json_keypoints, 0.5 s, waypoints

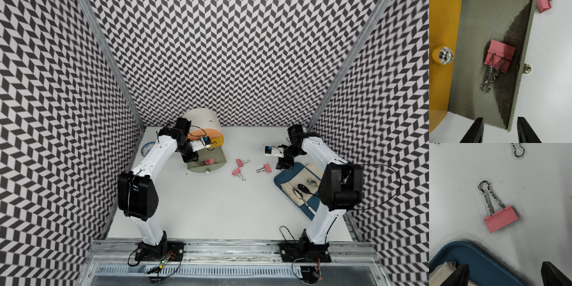R 397 -259 101, 16 25 -95, 97 -20 11, 70. L 380 170 172, 23 -31 -92, -92 -38 -10, 31. Camera -103 64 880, 63 1 -78, 1 -100 -1
{"right": {"points": [377.0, -288.8, 216.0, 352.7, -249.9, 96.3, 440.4, -267.6, 106.6]}, "left": {"points": [352.2, 207.1, 283.0, 356.5, 160.6, 169.5, 403.6, 180.3, 174.8]}}

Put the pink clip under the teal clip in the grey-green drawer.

{"right": {"points": [406.6, -289.6, 196.5, 356.9, -256.8, 82.0, 451.3, -247.9, 82.9]}, "left": {"points": [298.5, 265.5, 303.0, 312.3, 214.6, 192.1, 352.8, 246.7, 194.5]}}
